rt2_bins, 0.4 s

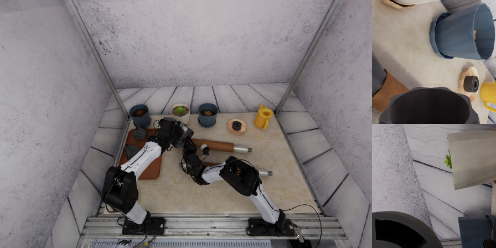R 408 87 154, 99 14 6, 3 20 -98, 28. L 434 119 200, 70 -37 -60, 34 -57 75, 81. Camera -123 50 924, 65 5 -76, 1 -100 -5

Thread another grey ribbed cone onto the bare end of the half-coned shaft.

0 128 127 131 130 128 128 255 129 128 125 128 125 128 0
